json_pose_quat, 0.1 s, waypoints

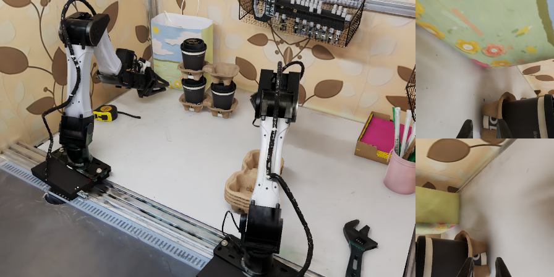R 542 32 72, 56 71 -43, 3 -54 -84, 18. L 450 373 70, 84 -35 -41, 19 -52 83, 19. Camera -533 -560 763, 66 49 -57, 60 -80 0
{"right": {"position": [0.542, 0.032, 0.072], "rotation": [0.463, -0.837, 0.125, -0.263], "gripper": 0.018}, "left": {"position": [0.450, 0.373, 0.070], "rotation": [0.378, 0.782, 0.308, 0.389], "gripper": 0.019}}

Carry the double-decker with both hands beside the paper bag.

{"right": {"position": [0.542, 0.032, 0.069], "rotation": [0.464, -0.838, 0.121, -0.261], "gripper": 0.019}, "left": {"position": [0.447, 0.372, 0.071], "rotation": [0.384, 0.781, 0.309, 0.383]}}
